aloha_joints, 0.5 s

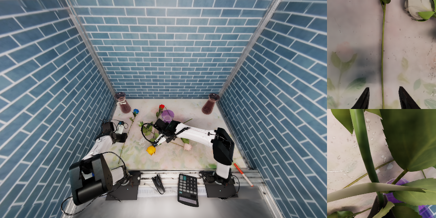R joints 57 113 88 -50 10 -75, 261 43 92, 28 13 -95, 72 62 30, 3. L joints 22 75 36 -28 14 26, 272 372 62, 45 -9 -89, -14 -99 2, 44. Camera -57 61 803, 64 -1 -77, -1 -100 1
[0.385, 1.301, 0.634, -0.487, 0.252, 0.459, 0.47, 0.997, 1.971, 1.542, -0.870, 0.172, -1.304, 0.04]

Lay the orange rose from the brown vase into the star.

[0.389, 1.266, 0.628, -0.474, 0.255, 0.453, 0.48, 1.000, 2.016, 1.544, -0.922, 0.173, -1.339, 0.01]
